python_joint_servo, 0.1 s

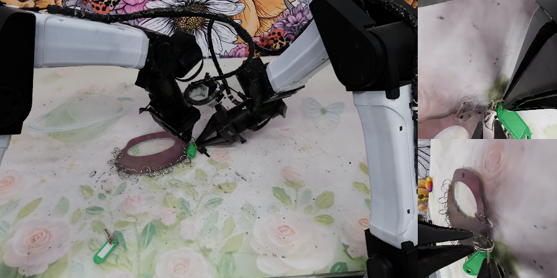R joints 18 125 70 -17 -56 8, 352 -41 18, -9 85 -53, 31 -48 -82, 2. L joints -39 127 99 -50 7 11, 356 -3 34, 9 -20 -98, -77 -64 6, 11. Camera -137 -39 512, 71 -3 -71, -6 -100 -2
right.servo_j([0.311, 2.178, 1.229, -0.298, -0.986, 0.139])
right.gripper.move(0.002)
left.servo_j([-0.678, 2.215, 1.726, -0.881, 0.117, 0.189])
left.gripper.move(0.011)

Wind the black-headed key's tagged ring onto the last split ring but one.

right.servo_j([0.311, 2.184, 1.238, -0.292, -0.985, 0.143])
right.gripper.move(0.000)
left.gripper.move(0.010)
